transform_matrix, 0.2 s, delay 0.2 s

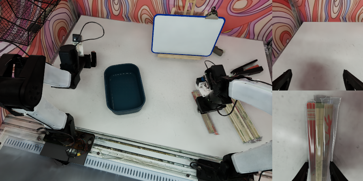R 248 -219 14, 11 3 -99, 43 -90 2, 41. L 379 369 92, 90 20 -39, 19 -98 -8, 91. Camera -126 -4 716, 49 12 -86, 22 -98 0
right matrix: 0.898 0.426 0.109 0.248 0.426 -0.904 0.029 -0.219 0.111 0.020 -0.994 0.014; gripper: 0.041
left matrix: 0.399 0.185 0.898 0.379 -0.002 -0.979 0.203 0.369 0.917 -0.083 -0.390 0.092; gripper: 0.091

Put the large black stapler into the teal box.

right matrix: 0.891 0.436 0.126 0.251 0.431 -0.900 0.064 -0.213 0.142 -0.003 -0.990 0.019; gripper: 0.049
left matrix: 0.397 0.185 0.899 0.379 -0.003 -0.979 0.203 0.369 0.918 -0.083 -0.388 0.092
